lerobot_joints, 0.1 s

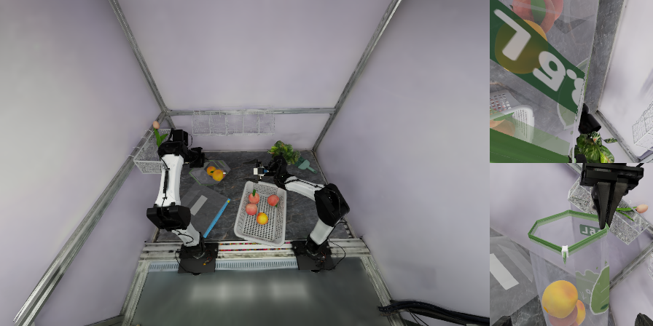R joints 30 102 64 37 -60 -36, 330 51 277, 1 100 -1, 81 -1 59, 83. L joints 5 96 114 -79 27 -83, 378 259 318, 45 -43 -78, 86 -2 51, 1. Camera -115 66 884, 64 -2 -77, -2 -100 0
{"right_j1.pos": 29.9, "right_j2.pos": 101.7, "right_j3.pos": 64.4, "right_j4.pos": 37.4, "right_j5.pos": -60.3, "right_j6.pos": -35.7, "right_grip.pos": 92, "left_j1.pos": 4.9, "left_j2.pos": 96.3, "left_j3.pos": 113.7, "left_j4.pos": -79.0, "left_j5.pos": 27.5, "left_j6.pos": -83.5, "left_grip.pos": 1}

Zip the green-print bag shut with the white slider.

{"right_j1.pos": 31.3, "right_j2.pos": 103.5, "right_j3.pos": 65.2, "right_j4.pos": 39.4, "right_j5.pos": -59.0, "right_j6.pos": -35.9, "right_grip.pos": 47, "left_j1.pos": 4.9, "left_j2.pos": 96.3, "left_j3.pos": 113.7, "left_j4.pos": -79.0, "left_j5.pos": 27.5, "left_j6.pos": -83.5, "left_grip.pos": 0}
